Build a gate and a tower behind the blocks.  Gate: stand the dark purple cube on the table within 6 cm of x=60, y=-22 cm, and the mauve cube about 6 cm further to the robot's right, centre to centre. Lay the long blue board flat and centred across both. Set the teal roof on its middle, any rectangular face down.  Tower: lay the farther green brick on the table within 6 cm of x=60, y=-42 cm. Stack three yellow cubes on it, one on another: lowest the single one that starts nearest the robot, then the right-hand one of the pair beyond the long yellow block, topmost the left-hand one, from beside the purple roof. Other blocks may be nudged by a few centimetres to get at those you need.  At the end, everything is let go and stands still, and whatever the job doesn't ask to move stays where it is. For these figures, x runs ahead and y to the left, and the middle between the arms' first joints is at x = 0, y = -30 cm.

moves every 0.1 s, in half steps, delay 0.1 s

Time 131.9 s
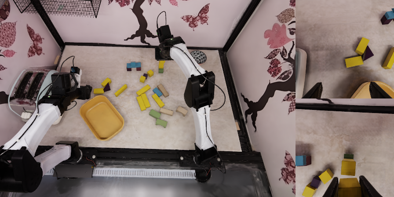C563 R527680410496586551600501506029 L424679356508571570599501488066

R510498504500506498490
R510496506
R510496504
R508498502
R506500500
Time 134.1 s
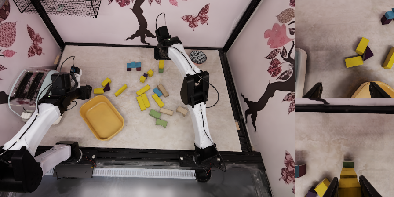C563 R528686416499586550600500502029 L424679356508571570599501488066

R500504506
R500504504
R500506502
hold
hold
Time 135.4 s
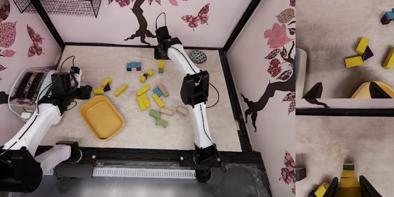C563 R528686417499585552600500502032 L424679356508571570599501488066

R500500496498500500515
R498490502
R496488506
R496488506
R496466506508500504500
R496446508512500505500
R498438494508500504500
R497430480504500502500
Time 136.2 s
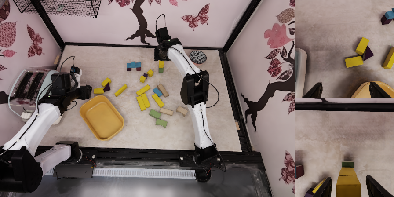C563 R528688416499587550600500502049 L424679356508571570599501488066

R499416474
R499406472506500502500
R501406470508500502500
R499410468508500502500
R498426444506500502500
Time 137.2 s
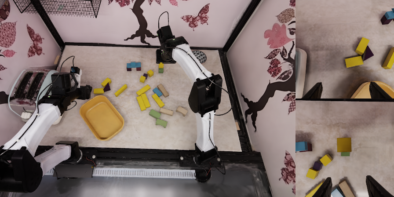C563 R529674397499588547600501501049 L424679356508571570599501488066

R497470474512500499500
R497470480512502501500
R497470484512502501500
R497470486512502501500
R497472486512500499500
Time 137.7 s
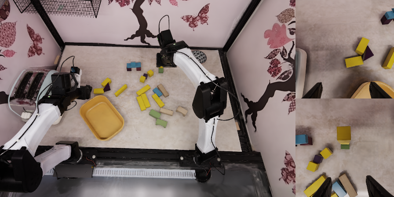C563 R529674392499588547600501501049 L424679356508571570599501488066

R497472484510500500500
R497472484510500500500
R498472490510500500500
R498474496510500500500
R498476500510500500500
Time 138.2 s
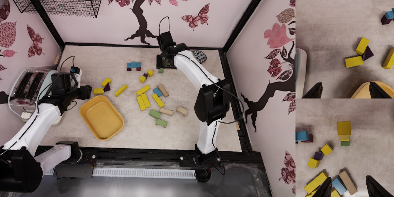C563 R529673389499588548600501501049 L424679356508571570599501488066

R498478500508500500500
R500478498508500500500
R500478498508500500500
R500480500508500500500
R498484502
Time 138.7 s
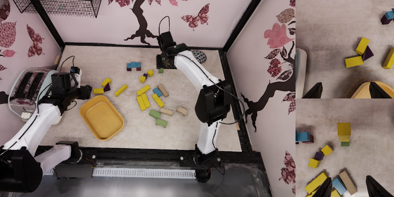C563 R529671389499587550600501501049 L424679356508571570599501488066

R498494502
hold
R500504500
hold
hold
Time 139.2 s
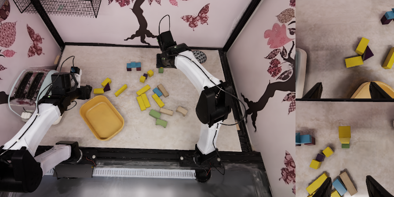C563 R529670390499585552600500501049 L424679356508571570599501488066

hold
hold
hold
hold
hold
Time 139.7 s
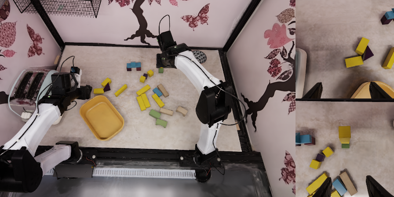C563 R529670390499585552600500501049 L424679356508571570599501488066

hold
hold
hold
hold
hold
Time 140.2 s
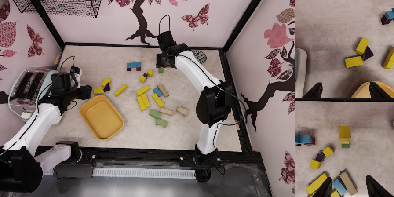C563 R529670390499585552600500501049 L424679356508571570599501488066

done
